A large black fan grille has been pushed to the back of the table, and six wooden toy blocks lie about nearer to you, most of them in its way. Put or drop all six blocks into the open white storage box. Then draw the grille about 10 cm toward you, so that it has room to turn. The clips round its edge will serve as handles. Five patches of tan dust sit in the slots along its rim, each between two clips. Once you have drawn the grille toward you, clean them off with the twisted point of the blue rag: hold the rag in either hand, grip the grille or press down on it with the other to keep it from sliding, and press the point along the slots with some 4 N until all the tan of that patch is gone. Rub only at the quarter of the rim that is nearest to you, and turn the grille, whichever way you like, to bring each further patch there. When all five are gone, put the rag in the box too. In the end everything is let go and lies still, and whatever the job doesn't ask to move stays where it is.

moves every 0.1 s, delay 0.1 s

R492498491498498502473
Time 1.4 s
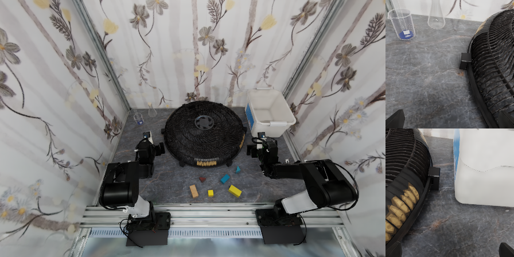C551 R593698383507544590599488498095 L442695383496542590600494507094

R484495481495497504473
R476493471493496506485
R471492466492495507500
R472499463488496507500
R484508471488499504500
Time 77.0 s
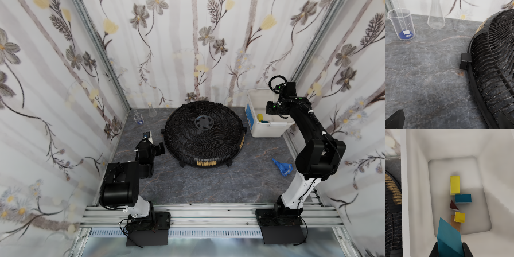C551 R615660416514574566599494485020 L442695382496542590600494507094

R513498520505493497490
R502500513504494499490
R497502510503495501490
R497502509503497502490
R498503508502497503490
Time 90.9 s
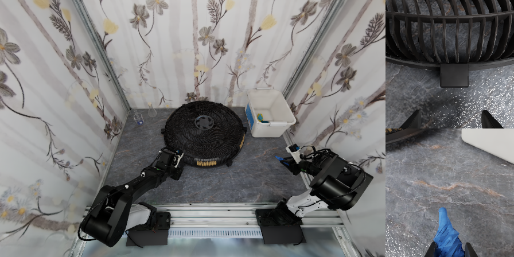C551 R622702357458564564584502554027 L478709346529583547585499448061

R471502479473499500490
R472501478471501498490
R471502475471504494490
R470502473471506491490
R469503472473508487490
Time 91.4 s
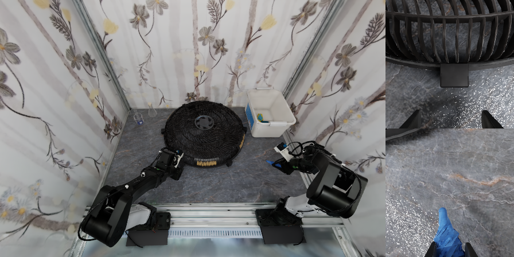C551 R608702351456580542581515557027 L478709346529583547585499448061

R470505469474510485490
R482508474479511488490
R484509474482513486490
R481509474485515483490
R483507479489512485490
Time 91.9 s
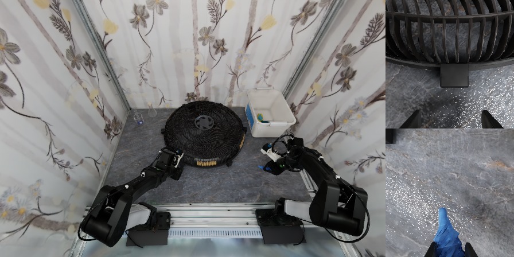C551 R593702342471593522584514552027 L478709346529583547585499448061

R484504480494514484490
R486505481496517482490
R477504479500516482490
R478503481504518482490
R481502484509520484490 L505505505
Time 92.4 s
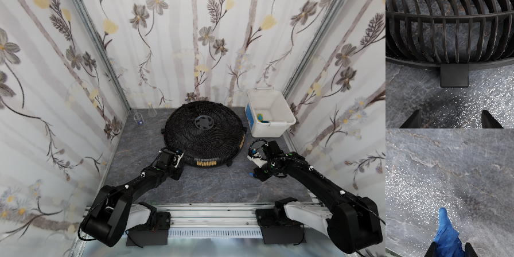C551 R579702333488597520587501549027 L478709346529583547585499448061

R482502487513521486490 L510510510500499500500
R482501489517522489490 L513510516
R480499492521522493490 L514505522
R477498494525521497490 L512498524504498498500
R475497496527521501490 L510496522504499498500
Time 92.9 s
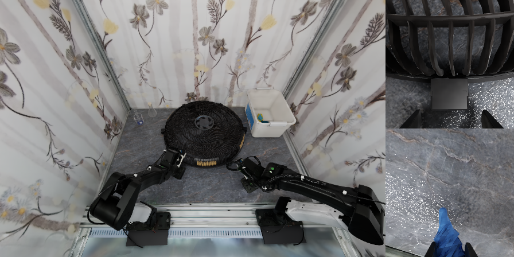C551 R566703323501594534590484541027 L482713350528585545585500448061

R473496499529519507490 L508496515503499499500
R471494501530518512490 L506497510
R469492502529516517490 L504498505501499499460
R468491501528514520490 L502499502500499499460
R469491502526511523490 L501500501500499499460
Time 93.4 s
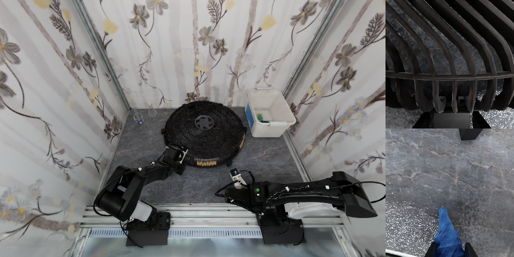C551 R553703316497582557594483529027 L484712354528584547586500449027

R469490501525509525490 L502499501500500500474
R469489501522507527490 L502499501500500500474
R468488500520506528490 L501499501500500500474
R472488502517505525490
R477488503515504522490
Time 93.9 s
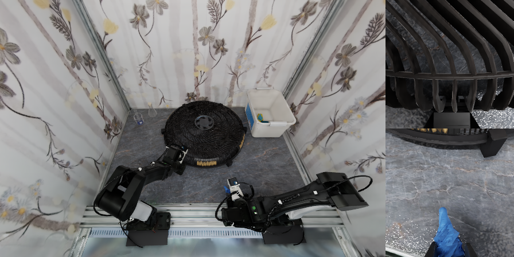C551 R543703313481569570597501526027 L484712354528584547586500449027

R485488506512504516490 L501503491499502500490
R491489507510504511490 L501506482497504500490
R495490508509504507490 L502507472496505501490
R497492508508504504490 L501509464496505501490
R499493507508503503490 L501510455495506501490
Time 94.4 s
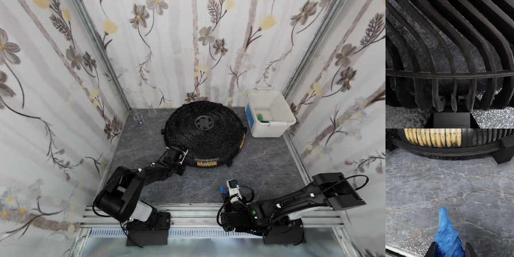C551 R538702312473561574596513525027 L484713351528584547586500449027

R500493507508503502490 L501511451494508502490
R499493506507503502490 L501511451494507502490
R500494506506502502490 L500510452494507502490
R500495504504501501490 L498510462494506502490
R499496502 L497510465494505502490
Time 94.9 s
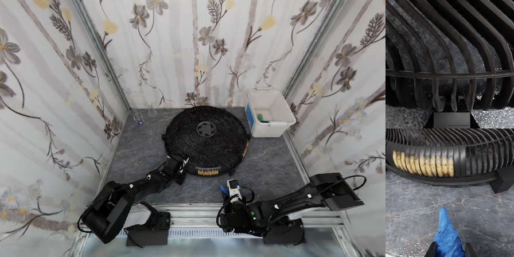C551 R538701314474556578596513523027 L485712339530584546584500446027

R500498501 L497510468495504502490
L497510467495504502490
L496510472495504502490
L496510475495504502490
L496510477495503502490
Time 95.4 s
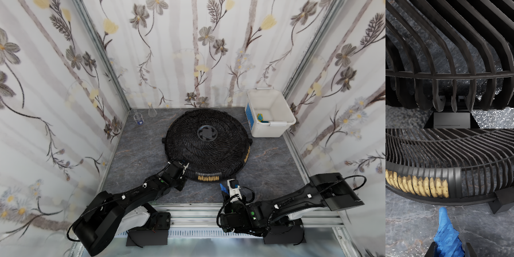C551 R538700314474555579596513523027 L485712333530584546584500446027

L496511476496503502490
L496511476496504502490
L495511479496504502490
L494508484497501502490
L494506489499498501490
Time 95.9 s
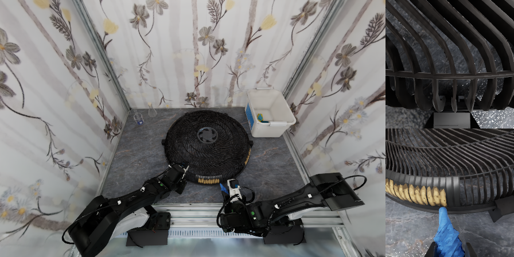C551 R538700314473555579596513523027 L485713330530584546584500446027

L494506490
L494506491
L494506492
L494507493
L494506493
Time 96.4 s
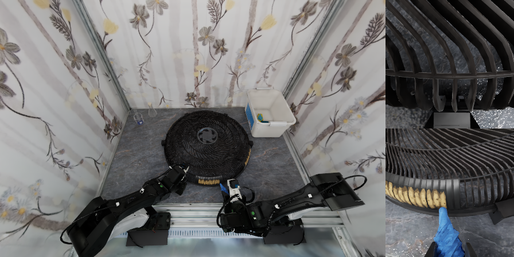C551 R538700314473555579596513523027 L485712329529584546584500446027

L494506493
L495506494
L495506495
L496505496
L496505496
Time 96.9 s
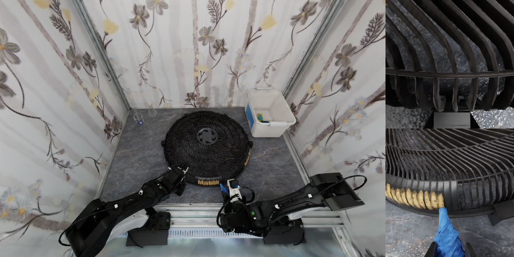C551 R538700314473555579596513523027 L485713328530583546584500446027

L497505496
L497505497
L497505497
L497504497
R494504501500501500490 L497504497
R488510503500502500490 L497504497
R486512506 L497504497
R486510509 L497504497
R487505508500500503490 L497504497
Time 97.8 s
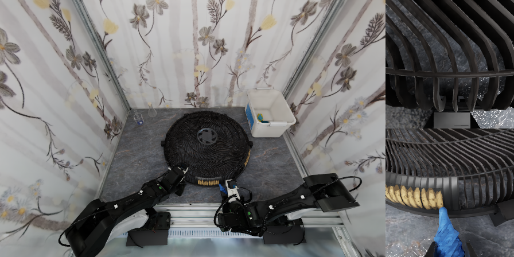C551 R537704315476556579597511522027 L485713328530583547584500447027

R489504507 L497504497
R492505507 L497504497
R495505506 L498504496
R495505504 L499504496
R493505503 L499504496498502501490
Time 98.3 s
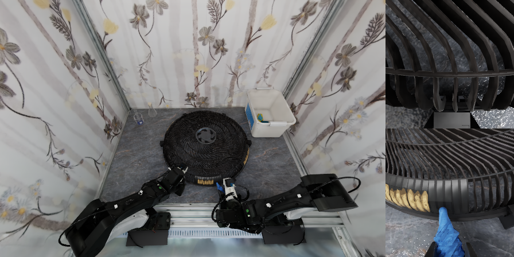C551 R534704317473556579596513523027 L484713328529583547585500448027

R488505501500503500490 L499504496498502501490
R482504500500504500490 L499504496498502501490
R476502499500505500490 L499504496498503502490
R473499500500505502490 L499504495498503502490
R471496502501506503490 L500504495498503502490
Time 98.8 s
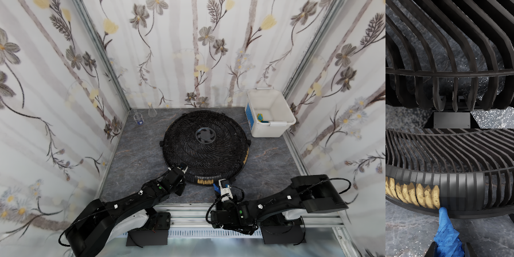C551 R529706316477557579597509522027 L484713328529583548586500449027

R467493503501506505490 L500504495498503502490
R469494505501506504490 L499504496498503502490
R472496507502506502490 L499504496498503502490
R472496509502507502490 L499503496498503501490
R475497510502507501490 L500502496499503501490
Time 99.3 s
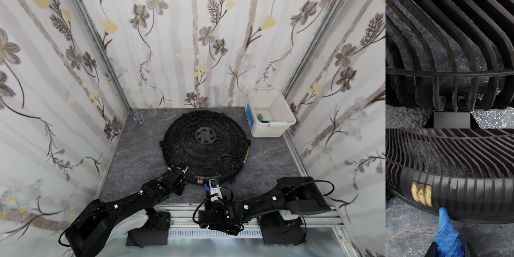C551 R516705316478558579598513518027 L484713328529583548586500449027

R482499512503506501490 L501502496499503501490
R485499512503506501490 L500503496499503501490
R488500513503506501490 L500503497
R488500514503506501490 L500503497499502501490
R490500514503506501490 L500503497499502501490
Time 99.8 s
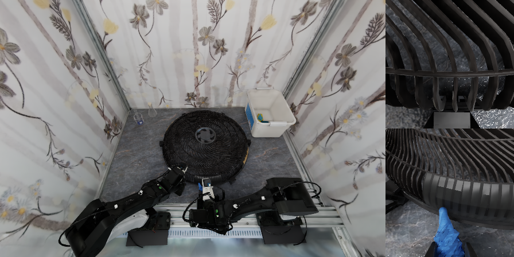C551 R510705316479558579598513516027 L484713329529583548586500449027

R493499514504506500490 L500503497
R493499514504506500490 L500502497
R492499515504506501490 L500502497
R493499515504506501490 L500502497
R497500514504506501490 L500503496499502501490
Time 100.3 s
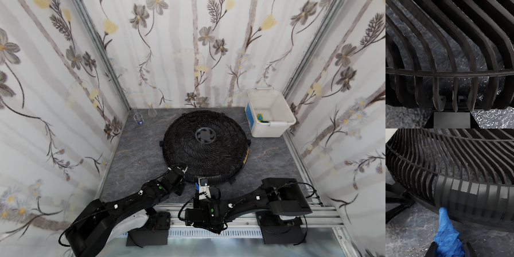C551 R507705317480558579598513515027 L484713329529583548586500449027

R499500514504505501490 L500503497499502501490
R501500514504505500490 L500503497499502501490
R501500514504505500490 L500503497
R500500500500500500490 L500502497
L500502497
L500503497
L500503497499502501490
L500503497
L500502497
L500502497
L500502497
L500503497499502501490
L500503497499502501490
L500503497
L500502497
R502495494 L495499502500505501490
R504490488 L490496506501508500490
R509488487502502500490 L482496511502514501490
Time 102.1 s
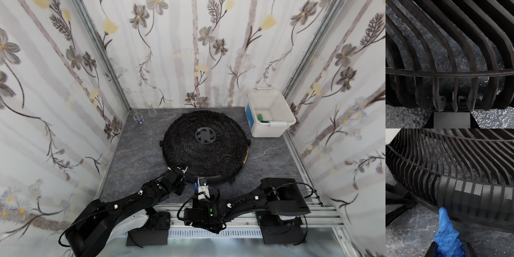C551 R507705317481559579598513514027 L483713329529583547585500447027

R513484489504504501490 L478496514502519501490
R519485489504502503490 L476496520503524501490
R523485491503499503490 L476495524504527500490
R530487493502497503490 L478493529505529500490
R533491494502496502490 L480492531505530500490
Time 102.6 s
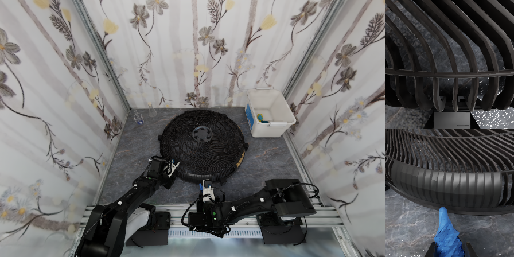C551 R515703315483557580599512512027 L469713338536584541575500434027

R521494494502496502490 L490492521506526500490
R500500500500500500490 L500500500500500500490
R500500500 L500500500500500500490
L504501496500496500490
R502500497 L500501498499496500490
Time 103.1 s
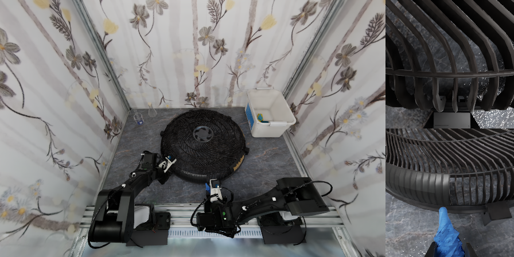C551 R520702315483557581598512513027 L466713340539583539571500429027

R502500497 L500501500499497500490
R502500497 L500501500499497500490
R509498492501496500490 L497498502500501500490
R517496489501493501490 L496495505501504500490
R521495491501493502490 L491495511501509500490
R517494494501494503490 L487494516502513500490
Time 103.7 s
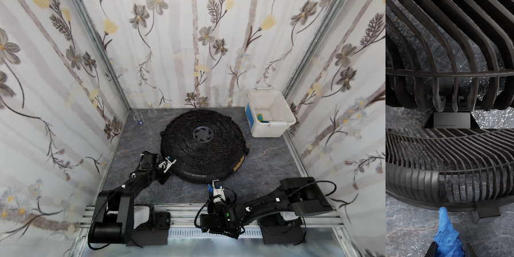C551 R524703314482557580598510515027 L466713341540583538570500428027

R515495498501495503490 L484494523503518500490
R516497499501495501490 L483495526503521500490
R517497500501495501490 L482495531503523500490
R516496501501495501490 L482495534504524500490
R517497501501495500490 L483496535504524500490
